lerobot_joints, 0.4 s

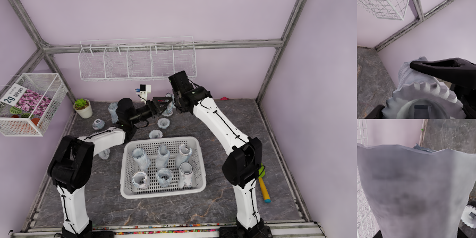R joints 30 118 123 -51 16 101, 494 -74 274, 71 8 -70, -68 -17 -72, 55. L joints -23 115 76 46 41 -63, 473 -18 283, 42 -90 9, -50 -15 85, 70. Camera -116 -50 876, 64 -1 -77, -3 -100 -1
{"right_j1.pos": 30.2, "right_j2.pos": 117.7, "right_j3.pos": 123.0, "right_j4.pos": -51.4, "right_j5.pos": 16.5, "right_j6.pos": 101.5, "right_grip.pos": 62, "left_j1.pos": -23.0, "left_j2.pos": 115.3, "left_j3.pos": 76.3, "left_j4.pos": 45.7, "left_j5.pos": 41.4, "left_j6.pos": -63.2, "left_grip.pos": 79}

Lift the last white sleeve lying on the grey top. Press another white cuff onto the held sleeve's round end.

{"right_j1.pos": 30.7, "right_j2.pos": 117.8, "right_j3.pos": 123.4, "right_j4.pos": -51.8, "right_j5.pos": 15.2, "right_j6.pos": 101.8, "right_grip.pos": 16, "left_j1.pos": -23.6, "left_j2.pos": 116.4, "left_j3.pos": 77.6, "left_j4.pos": 46.6, "left_j5.pos": 42.6, "left_j6.pos": -64.9, "left_grip.pos": 33}
